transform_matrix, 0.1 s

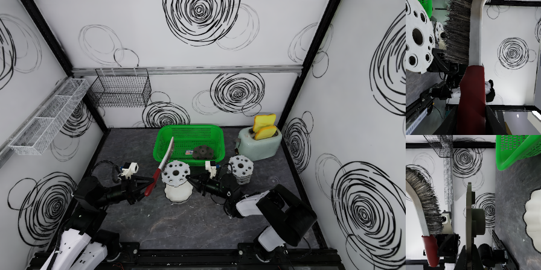R 241 0 185, 36 93 2, -1 2 -100, 6. L 163 122 284, 33 -95 -1, 2 0 100, 31. Camera -148 -69 882, 67 1 -74, 0 -100 -1
right matrix: 0.933 -0.008 0.359 0.241 -0.359 0.020 0.933 0.000 -0.014 -1.000 0.016 0.185; gripper: 0.006
left matrix: 0.945 0.023 0.327 0.163 0.327 0.000 -0.945 0.122 -0.022 1.000 -0.007 0.284; gripper: 0.031

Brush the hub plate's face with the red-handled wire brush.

right matrix: 0.934 -0.016 0.357 0.241 -0.357 0.014 0.934 0.000 -0.020 -1.000 0.007 0.183; gripper: 0.000
left matrix: 0.945 0.041 0.325 0.164 0.326 -0.010 -0.945 0.121 -0.036 0.999 -0.023 0.278; gripper: 0.000
